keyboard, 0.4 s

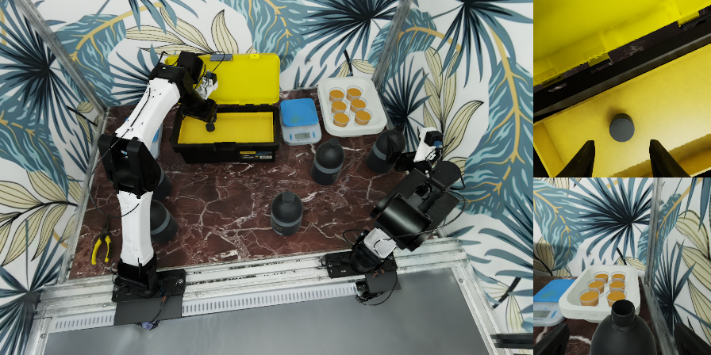R 391 651 514, -14 -2 99, 99 0 14, 89. L -212 687 644, 15 93 33, 92 0 -40, 47. Camera 852, -2 86 51, 100 2 0

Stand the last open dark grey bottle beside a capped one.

R> a1 f1 w8 x6 L> f7 w1 z8
